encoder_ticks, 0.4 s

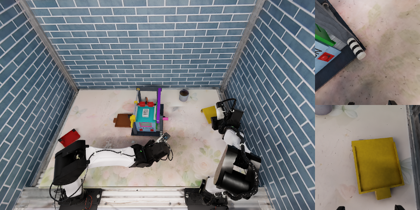R joints -24 83 46 -5 -20 -26, 379 -420 126, 78 1 -63, 11 -99 13, 50. L joints -71 107 67 -18 -34 -15, 233 -75 82, 67 -23 -70, -59 -75 -32, 34. Camera -120 -86 875, 63 1 -78, 0 -100 -2
1769,2987,2568,1992,1822,1748,50,1242,3260,2809,1843,1661,1875,34

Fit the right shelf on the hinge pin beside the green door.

1688,3126,2652,1966,1717,1681,51,1215,3294,2793,1932,1560,1791,34
